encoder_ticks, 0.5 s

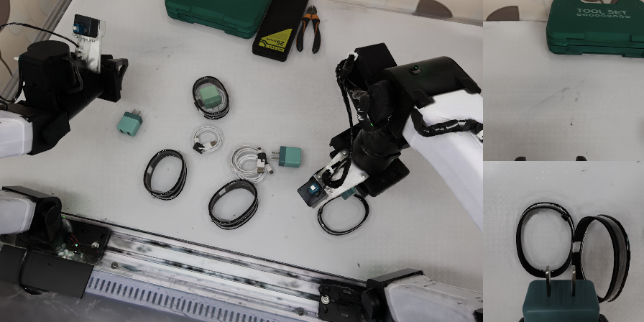R joints 27 76 64 -79 0 -107, 179 -208 140, 0 0 -100, 71 70 0, 37. L joints -5 66 19 22 0 0, 339 274 120, 90 -8 -42, -8 -100 1, 27. Camera -85 -81 698, 42 10 -90, 22 -98 0
2350,2916,2773,1154,2050,826,37,1995,2804,2259,2297,2048,2050,27

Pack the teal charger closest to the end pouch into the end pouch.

2301,2886,2684,1212,2055,751,27,1995,2804,2259,2297,2048,2050,28
